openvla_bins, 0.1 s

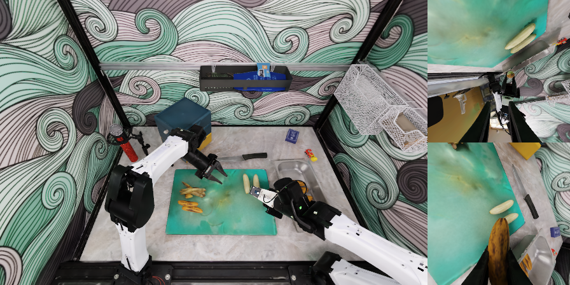R 204 210 725, -27 2 96, 42 -90 14, 25. L 31 136 705, 73 61 29, 58 -79 21, 28. Camera 799, 0 -65 -76

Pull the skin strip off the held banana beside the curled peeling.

121 131 128 131 130 131 65 134 128 128 130 133 130 80
